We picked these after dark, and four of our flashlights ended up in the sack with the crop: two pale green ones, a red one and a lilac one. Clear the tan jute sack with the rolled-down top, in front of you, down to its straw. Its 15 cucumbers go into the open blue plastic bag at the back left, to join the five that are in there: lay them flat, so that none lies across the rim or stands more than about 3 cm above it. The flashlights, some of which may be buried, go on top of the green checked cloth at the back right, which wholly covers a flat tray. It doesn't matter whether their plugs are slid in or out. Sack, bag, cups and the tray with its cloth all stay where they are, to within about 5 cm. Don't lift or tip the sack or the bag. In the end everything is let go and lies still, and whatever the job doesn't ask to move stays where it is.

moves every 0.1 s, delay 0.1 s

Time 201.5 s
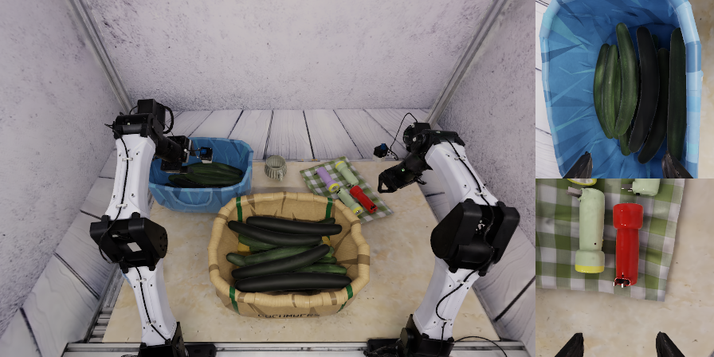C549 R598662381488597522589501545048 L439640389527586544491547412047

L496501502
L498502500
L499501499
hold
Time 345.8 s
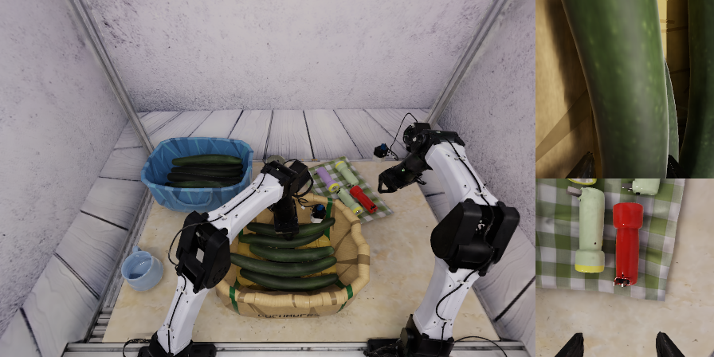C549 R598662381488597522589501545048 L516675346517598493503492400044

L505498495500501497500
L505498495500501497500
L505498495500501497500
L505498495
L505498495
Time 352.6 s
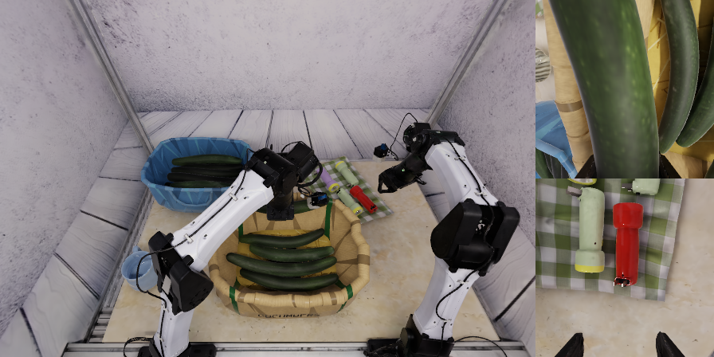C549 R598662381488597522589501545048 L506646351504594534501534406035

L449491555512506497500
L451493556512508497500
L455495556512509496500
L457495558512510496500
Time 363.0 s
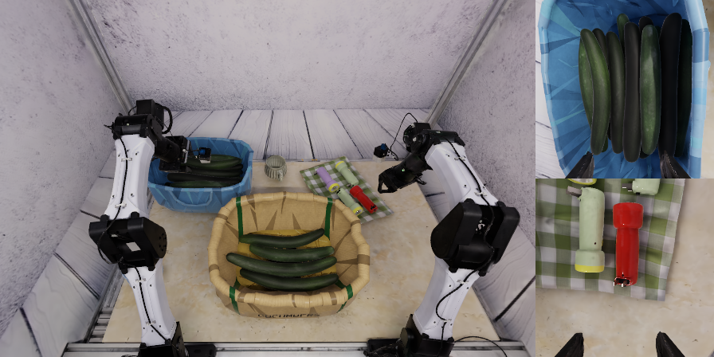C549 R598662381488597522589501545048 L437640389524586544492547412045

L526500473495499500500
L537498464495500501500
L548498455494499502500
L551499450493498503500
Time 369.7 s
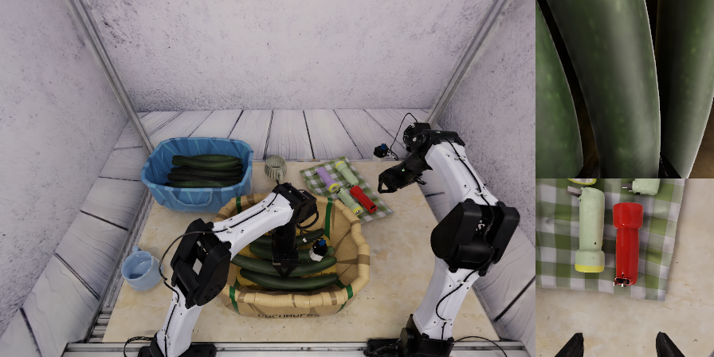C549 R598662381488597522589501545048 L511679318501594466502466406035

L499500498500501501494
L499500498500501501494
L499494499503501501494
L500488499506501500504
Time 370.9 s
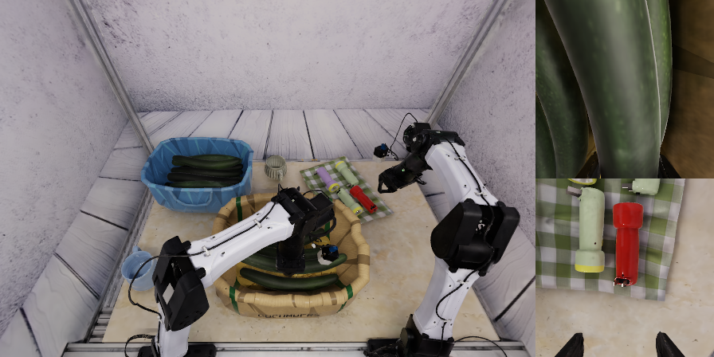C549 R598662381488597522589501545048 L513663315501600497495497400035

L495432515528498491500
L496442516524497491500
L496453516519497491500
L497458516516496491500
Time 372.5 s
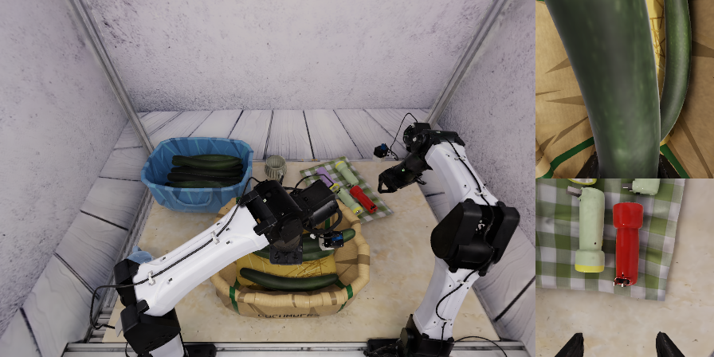C549 R598662381488597522589501545048 L511640318510596527497527404035

L503507502
L502507501
L501507500
L500505500
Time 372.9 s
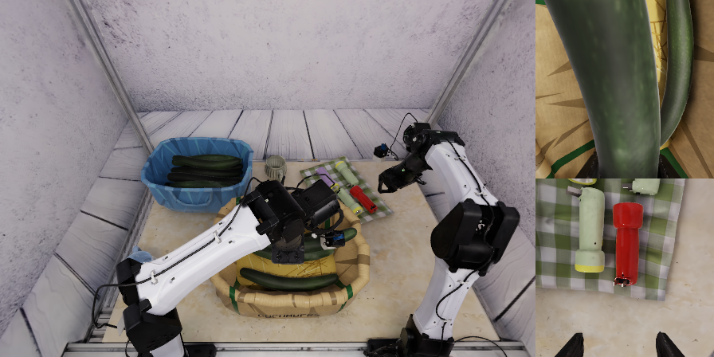C549 R598662381488597522589501545048 L512641318511596527497527404035

L499502499
hold
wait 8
L492500507501500501500
L486500516502501501500
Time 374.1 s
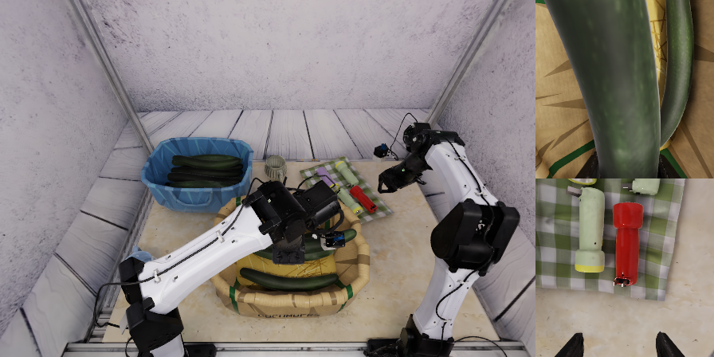C549 R598662381488597522589501545048 L512642318510596526497527404035

L474500532504501501500
L466496544507502499500
L458491555510503497500
L454485560513505496500
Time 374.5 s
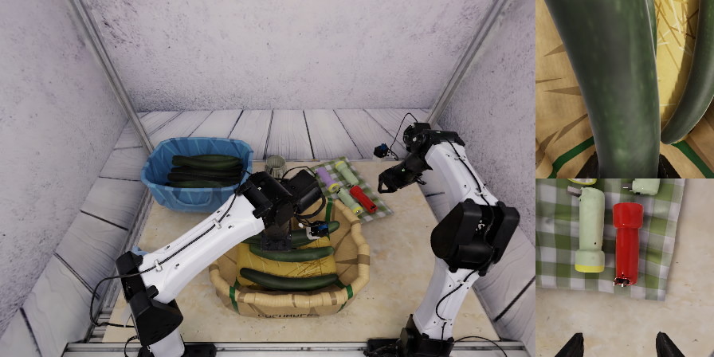C549 R598662381488597522589501545048 L503646329504597526499526403035

L453482563514507495500
L455483564515508496500
L458485565515509496500
L461487566515510496500
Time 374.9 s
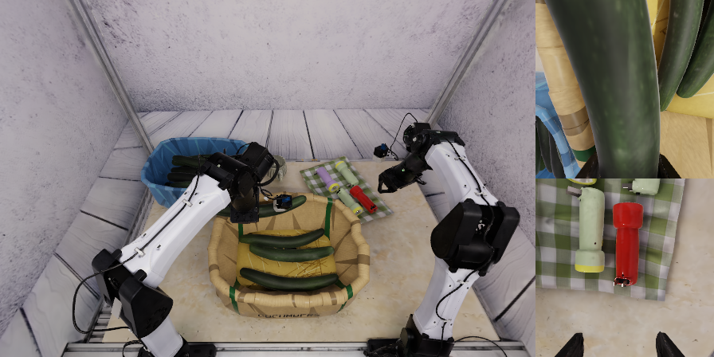C549 R598662381488597522589501545048 L484646349504594533501533405035

L463490568515510496500
L465495572515510497500
L466497577515510497500
L468492580517510497500
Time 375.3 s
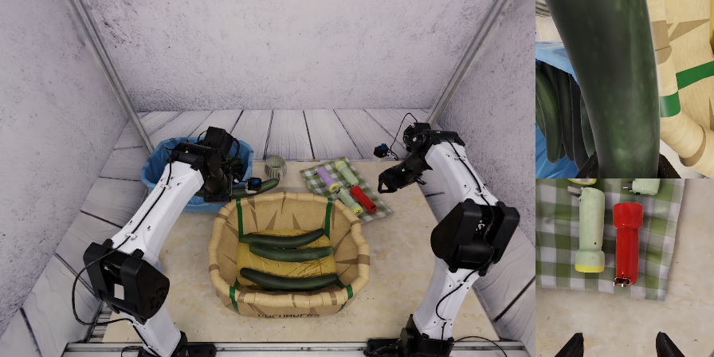C549 R598662381488597522589501545048 L465649367504593538499538407035

L467486582519510496500
L466483582521509496500
L467485580521509496500
L468489579520509496500
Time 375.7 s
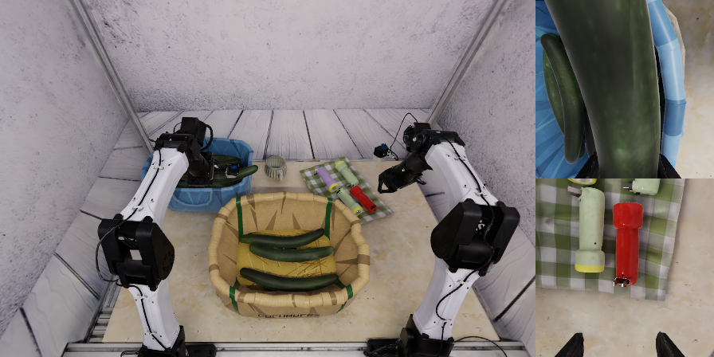C549 R598662381488597522589501545048 L448654388505590543497543410035

L476501572516509496500
L483511566512508496500
L496518551509508496500
L505520539506507496500
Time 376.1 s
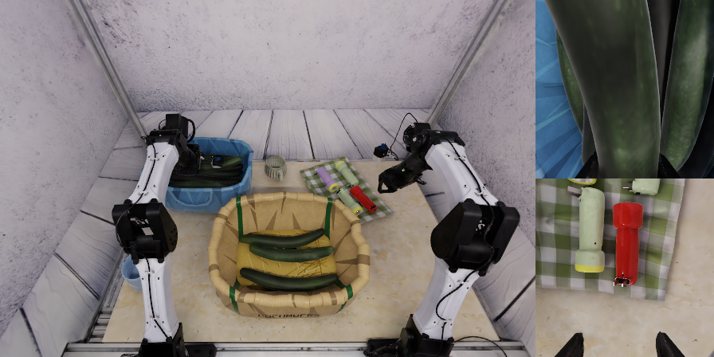C549 R598662381488597522589501545048 L435663407505588547496548412035

L511513526505507496500
L515503523507506495500
L515493521509505495500
L514495519508504495500
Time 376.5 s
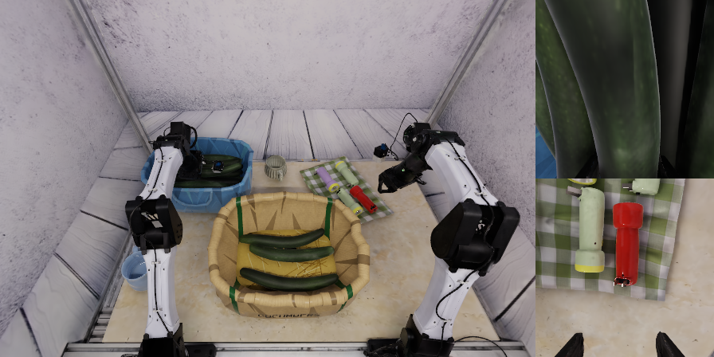C549 R598662381488597522589501545048 L433675411506590543494543410035

L514497520508504496500
L514501520507504496500
L514500519507504496500
L514500518507504496500
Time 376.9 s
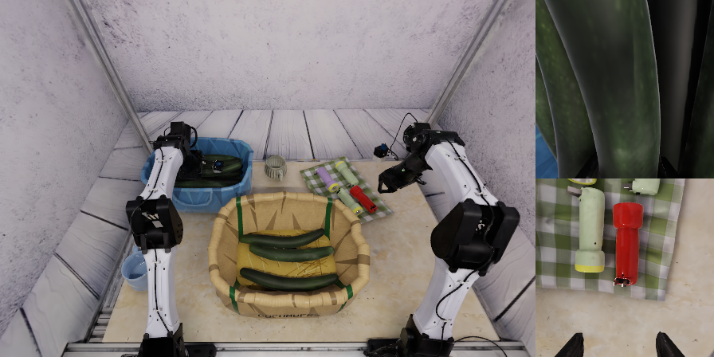C549 R598662381488597522589501545048 L433675412506590543494543410035

L514500518507504496500
L514500518507504496500
L514500518507504496500
L514500518507504496500
L513500518507504496500
L513500518507504496500
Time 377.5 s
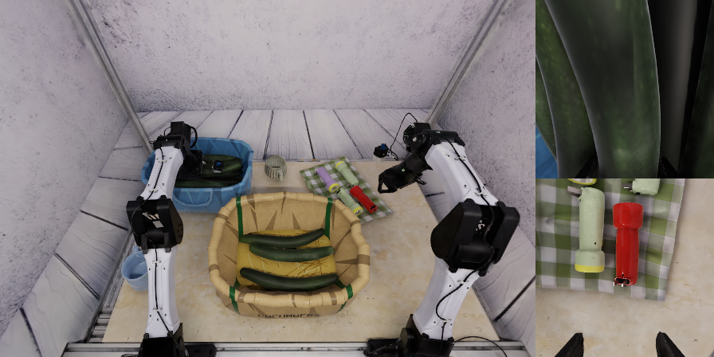C549 R598662381488597522589501545048 L433675412506590543494543410035

L513500518507504496500
L513500518508504496500
L513500518508504496500
L513500518508504496500
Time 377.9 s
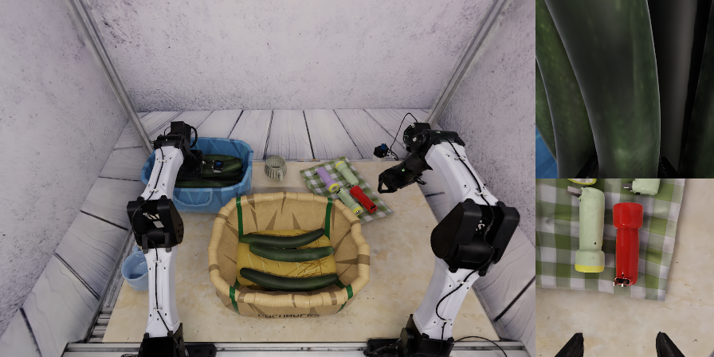C549 R598662381488597522589501545048 L433675412506590543494543410035

L513500518508504496500
L513500518508504496500
L513500518508504496500
L513500518508504496500
L500500500500500500500
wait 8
L501500501500500500514
L501500501500500500510
L500502499499500500505
L498513488493499500500
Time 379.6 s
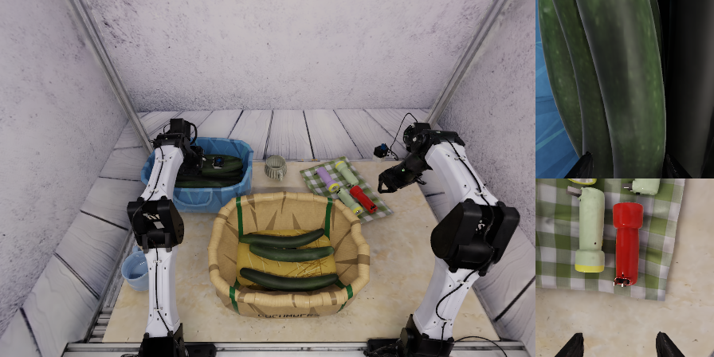C549 R598662381488597522589501545048 L434671415507587548493549413045

L498515487492499500500
L498515488493499500500
L498514488493499500500
L498505486494499500500
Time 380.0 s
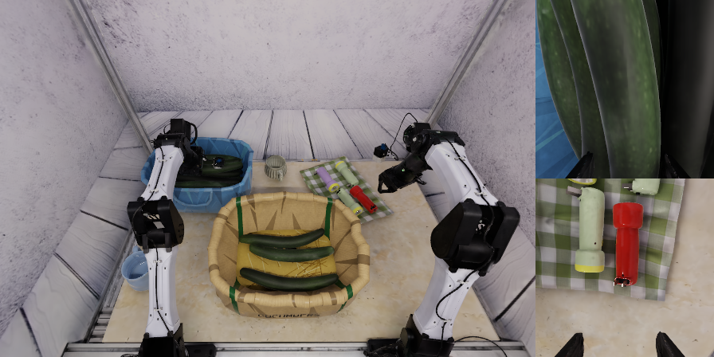C549 R598662381488597522589501545048 L434673415507588547493547412044

L497490488497499500500
L498478482497499500500
L498467476
L500451467498501499500
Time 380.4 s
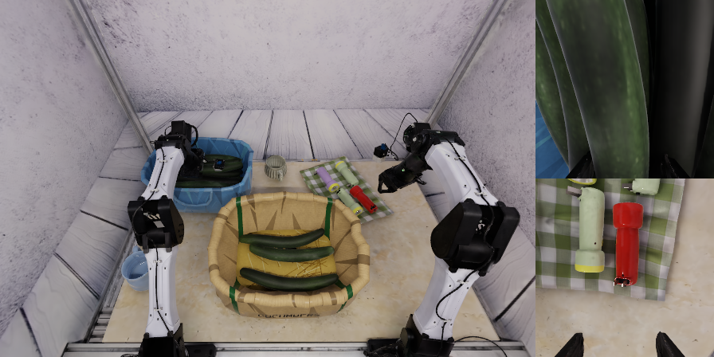C549 R598662381488597522589501545048 L434674414507589545493546411044

L501436458499502497500
L504424452502504494500
L505421450504505491500
L504429453504505490500
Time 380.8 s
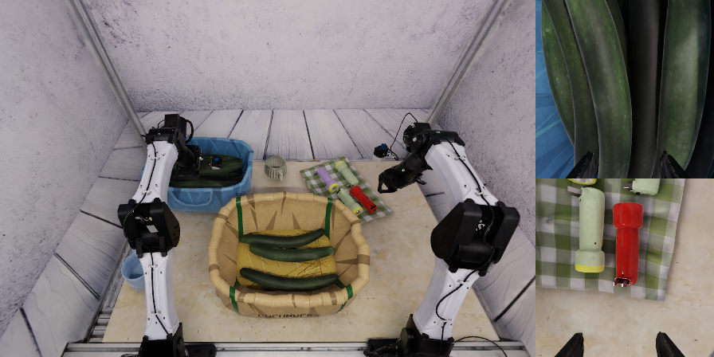C549 R598662381488597522589501545048 L436661403512590542493543410044

L504439458504505490500
L505456465502505492500
L506467471500505494500
L504476479500503496500
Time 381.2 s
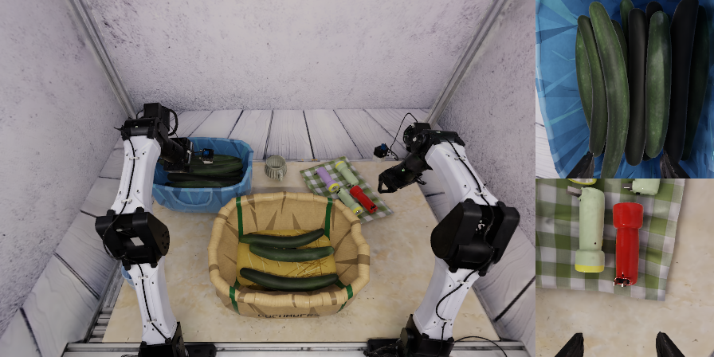C549 R598662381488597522589501545048 L437645394521587545493547412044

L502480485501502498500
L499482490503501499500
L498481492503500499500
L498481493504500500500
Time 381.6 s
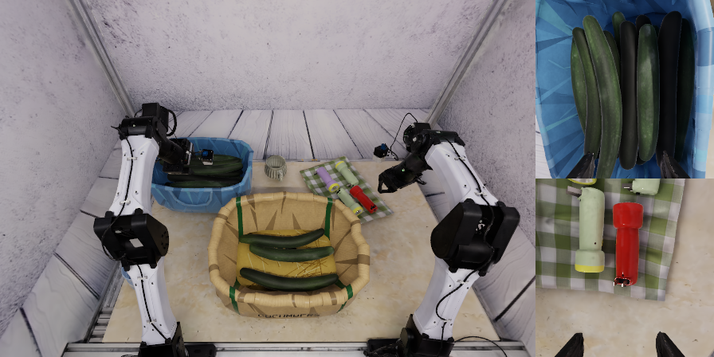C549 R598662381488597522589501545048 L438645391524587542493545411044

L498481493504500500500
L498481494504500500500
L499485495503500500500
L499492498
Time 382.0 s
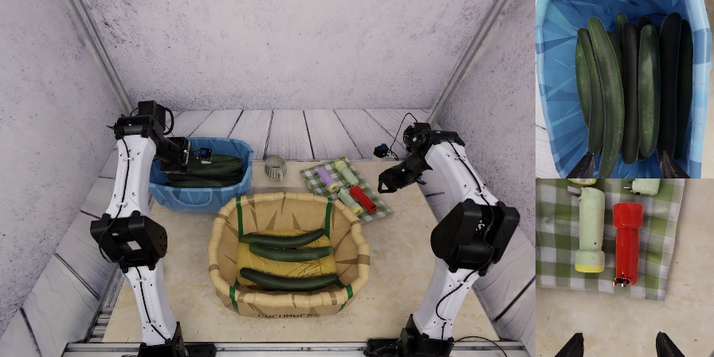C549 R598662381488597522589501545048 L437641389524586544493547412044

L500499500
L500502501
L500503501
L500503501
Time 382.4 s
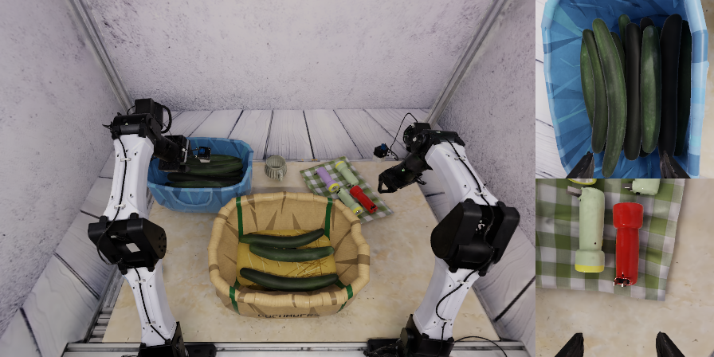C549 R598662381488597522589501545048 L437639389524586545493548413044

L500503501
L500503501
L500503501
L500503501
L500503501
L500503501
L506503494498500500500
L512504486496501499500
L525503471493502498500
L535495459493502498500
L547489446491502498500
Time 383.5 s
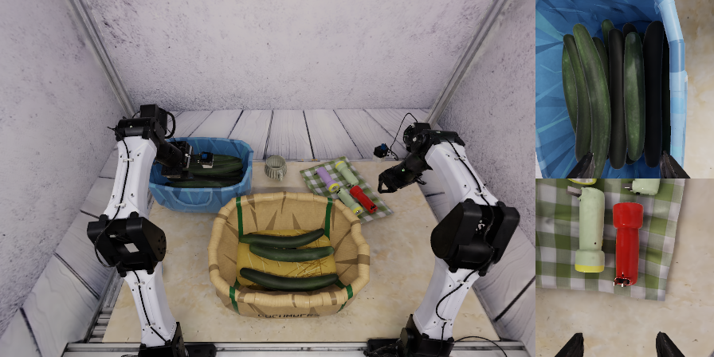C549 R598662381488597522589501545048 L441644384526589538492541409044

L551489439490502497500
L551494435487501498500
L549501433484500498500
L548503433483499498500
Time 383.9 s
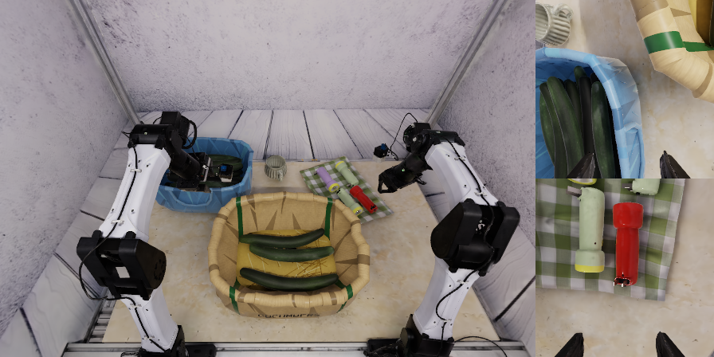C549 R598662381488597522589501545048 L459641366532591527487532406044

L547504432482499498500
L547503431482499498500
L547502431482499498500
L547502432482498498500
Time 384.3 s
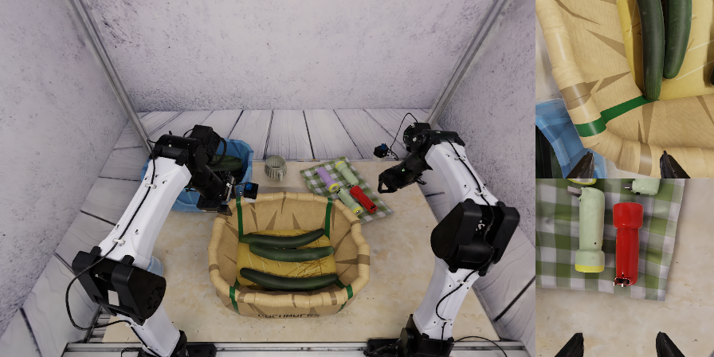C549 R598662381488597522589501545048 L476642346534593511483518403044

L546502434482498498500
L539501442484497498500
L533501449485497498500
L524500461488496498500
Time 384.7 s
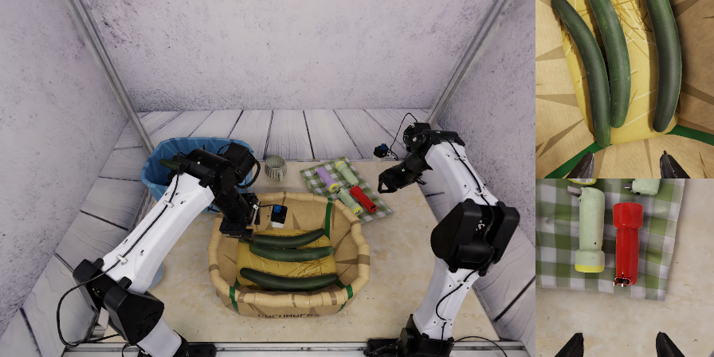C549 R598662381488597522589501545048 L492643327536593496479504402044

L518500469490496499500
L509499481494496499500
L504498489496497499500
L500498493498498499500
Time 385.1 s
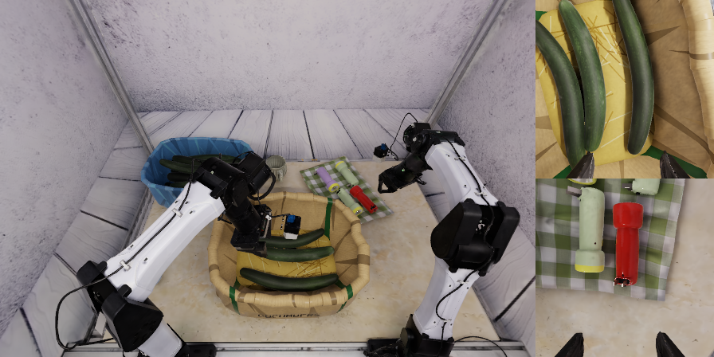C549 R598662381488597522589501545048 L498643319537592489481496402044

L500498494
L499498495
L500498495
L500498496
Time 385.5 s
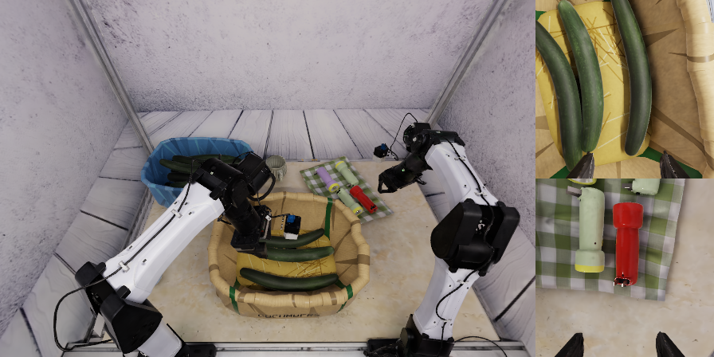C549 R598662381488597522589501545048 L498643318538592489482495402044

L500499497
L500500498
hold
hold
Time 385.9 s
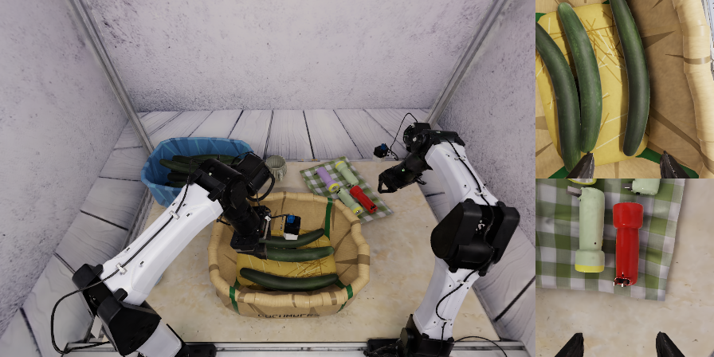C549 R598662381488597522589501545048 L498643318539592488482495402044

hold
L505507499496499505500
L510514499493499509500
L517524501490499513500
L521532505490498515500
L521536506491498515500
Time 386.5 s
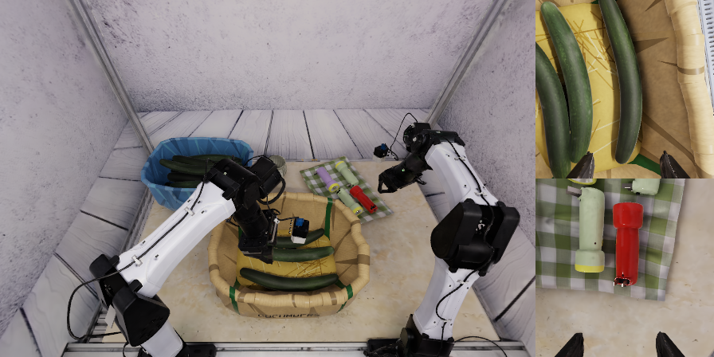C549 R598662381488597522589501545048 L503646316533593481482487403044

L520535506492497514500
L519533505493497513500
L518534504493497513500
L512537499492498514500
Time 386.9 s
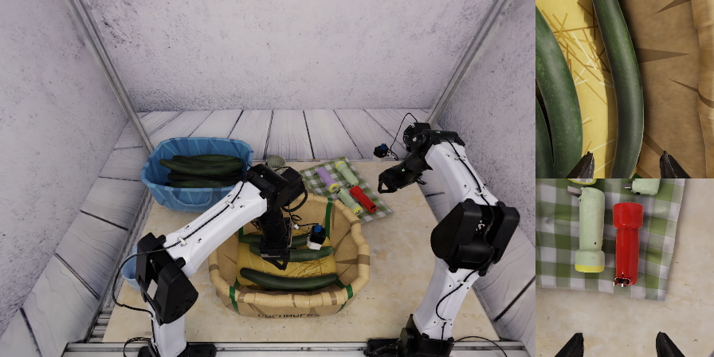C549 R598662381488597522589501545048 L510657316522593471485474405044

L506539495492499516500
L501539492492499516500
L498539490492499517500
L495537490494499513500
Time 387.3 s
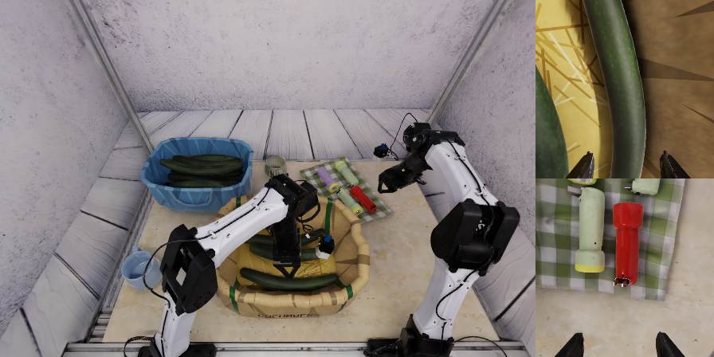C549 R598662381488597522589501545048 L514667313512592463489464407044

L494535491497500510500
L495530494499500507500
L498524498501500504500
L500519501502500502500
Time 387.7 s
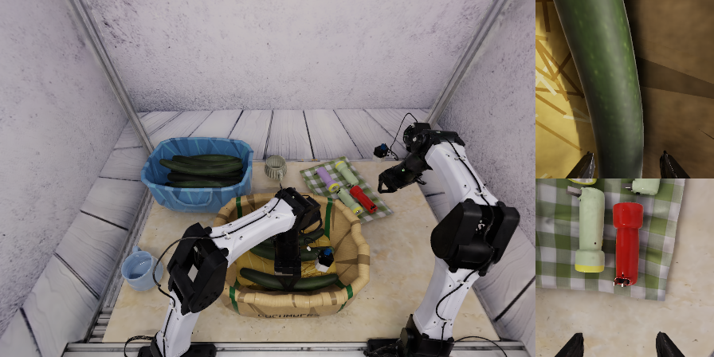C549 R598662381488597522589501545048 L513676308504590458493458410044

L499516501
L499510502
L499506503
L498504501
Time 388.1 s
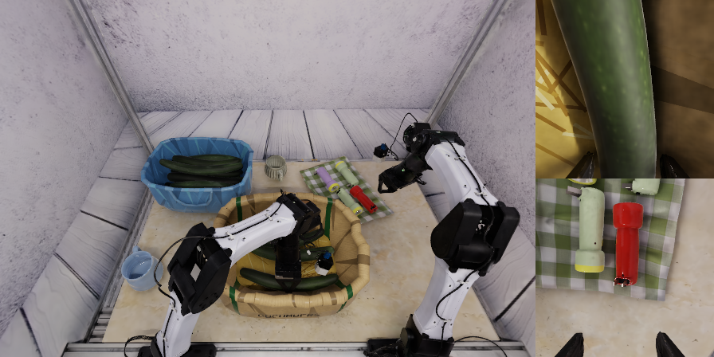C549 R598662381488597522589501545048 L514680308505591458493459409044

L497503501
L496503501
L496503501
L496503501
L497502500
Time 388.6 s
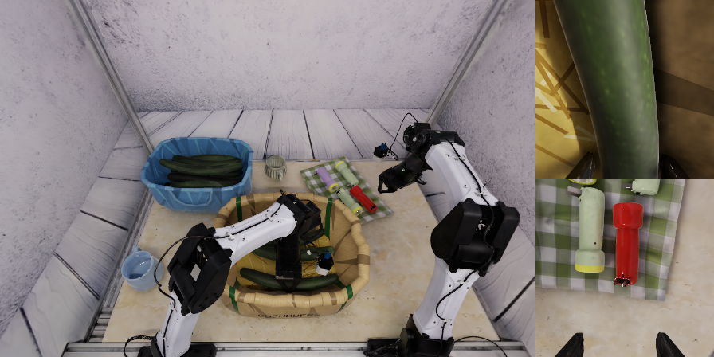C549 R598662381488597522589501545048 L514680308505591459493459409044

L497502500
L498501500
L498501500
hold
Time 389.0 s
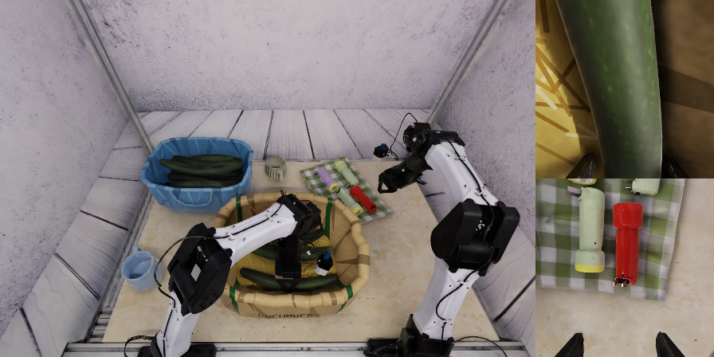C549 R598662381488597522589501545048 L513681309504591460493460409044

hold
L499500499499500501494
L500501499499500501494
L500501500500500501488
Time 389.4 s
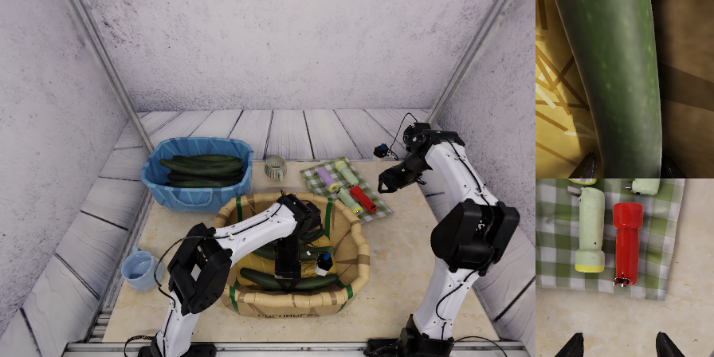C549 R598662381488597522589501545048 L513681309503591460493460409040

L501501500500500500488
L501501501500500500488
L501501501500500500494
L501501501500500500494
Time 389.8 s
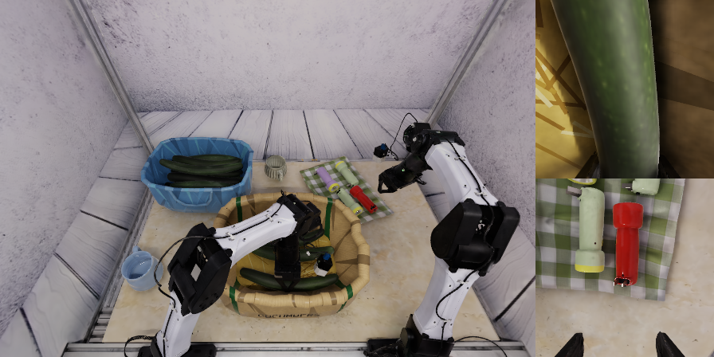C549 R598662381488597522589501545048 L513680308503591459494459409035

L501495501501500498494
L501488501503500496504
L502476501505500493500
L502465501507500490500
L502448502510500485500
L503431501512499480500
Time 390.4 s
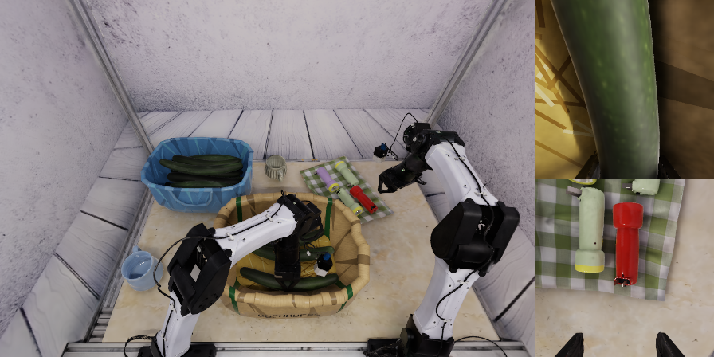C549 R598662381488597522589501545048 L513680309503592461493461408035

L503413498513499474500
L504402497514500471500
L504398497514500470500
L505399497514500469500
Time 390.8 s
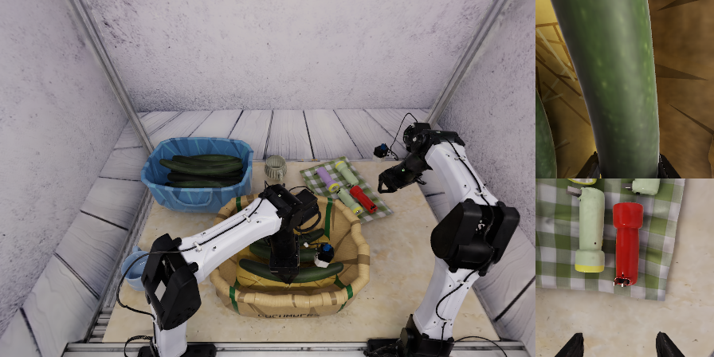C549 R598662381488597522589501545048 L513663310517595474488475404035

L505409495512501471500
L506418494510501472500
L507431494508502475500
L507440495507502477500
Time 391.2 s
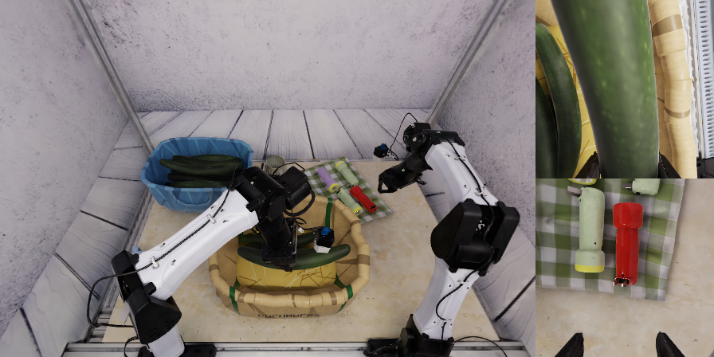C549 R598662381488597522589501545048 L512644310531594483486487402035

L508450496507502479500
L508456496506502481500
L508459496506502481500
L508460496506502481500
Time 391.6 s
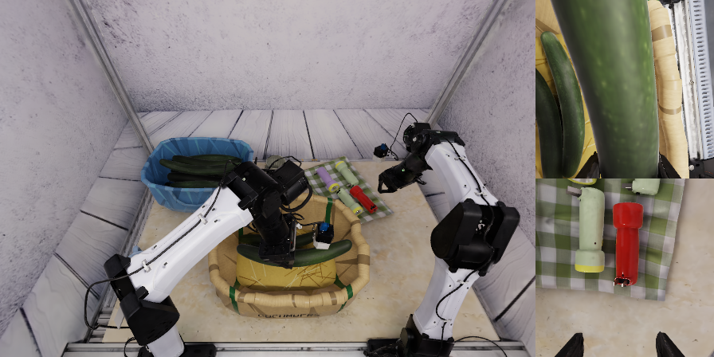C549 R598662381488597522589501545048 L512640310534593484486489402035

L509460497506502481500
L509460497506502481500
L509462497506502482500
L508470497505502486500
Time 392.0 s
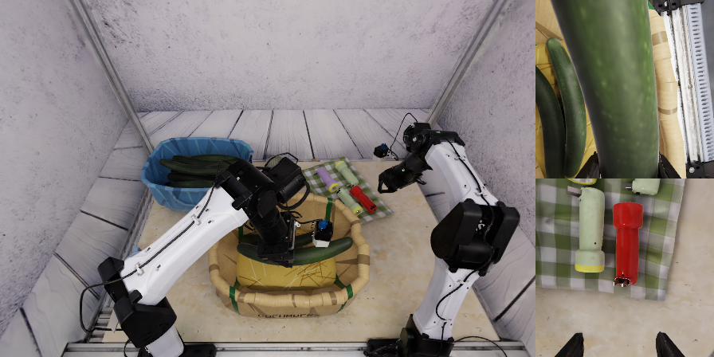C549 R598662381488597522589501545048 L512636309539591486485492401035

L507483498502502491500
L506496501500501496500
L506505503
L504507504
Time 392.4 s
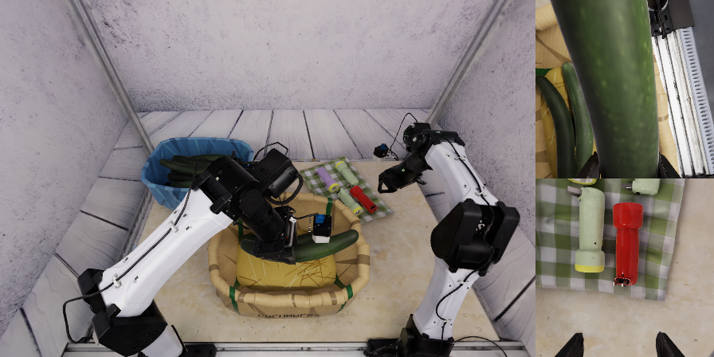C549 R598662381488597522589501545048 L513628308549586489483497402035

L503507504
L502507503
L501508502
L501508501
